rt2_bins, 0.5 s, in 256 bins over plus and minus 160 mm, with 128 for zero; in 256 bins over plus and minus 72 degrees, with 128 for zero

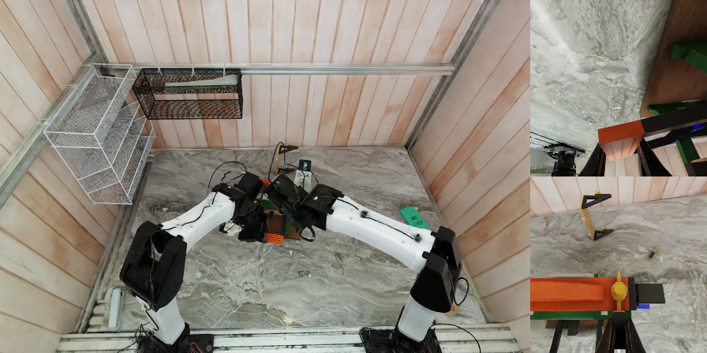R 345 -40 215, 73 -13 -67, -18 -98 -1, 10. L 285 62 93, -2 -43 -90, 98 -18 7, 29. Camera -123 71 887, 63 -2 -78, -2 -100 0

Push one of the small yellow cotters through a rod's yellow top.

0 129 128 127 128 128 128 255 128 129 124 128 128 128 205
